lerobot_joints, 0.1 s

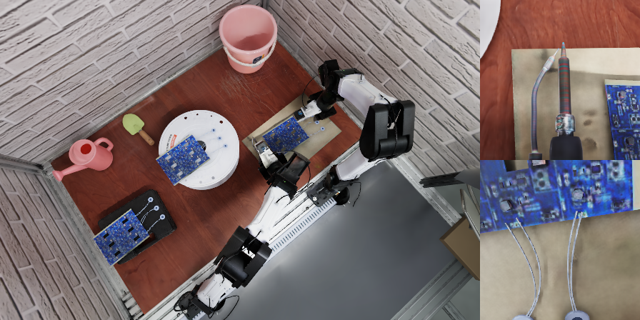R joints -30 97 62 -56 -6 -106, 255 -435 52, 2 9 -100, 97 -24 0, 35. L joints -74 130 95 -25 -40 -61, 248 -169 54, 72 -18 -67, -10 -98 16, 28. Camera 145 41 918, 17 -14 -98, -63 -78 0
{"right_j1.pos": -29.6, "right_j2.pos": 97.2, "right_j3.pos": 62.0, "right_j4.pos": -55.5, "right_j5.pos": -5.6, "right_j6.pos": -106.2, "right_grip.pos": 40, "left_j1.pos": -73.9, "left_j2.pos": 130.4, "left_j3.pos": 94.7, "left_j4.pos": -24.5, "left_j5.pos": -40.1, "left_j6.pos": -61.0, "left_grip.pos": 32}

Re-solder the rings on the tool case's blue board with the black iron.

{"right_j1.pos": -29.6, "right_j2.pos": 97.2, "right_j3.pos": 62.0, "right_j4.pos": -55.5, "right_j5.pos": -5.6, "right_j6.pos": -106.2, "right_grip.pos": 40, "left_j1.pos": -73.9, "left_j2.pos": 131.9, "left_j3.pos": 93.0, "left_j4.pos": -19.4, "left_j5.pos": -41.3, "left_j6.pos": -59.4, "left_grip.pos": 0}
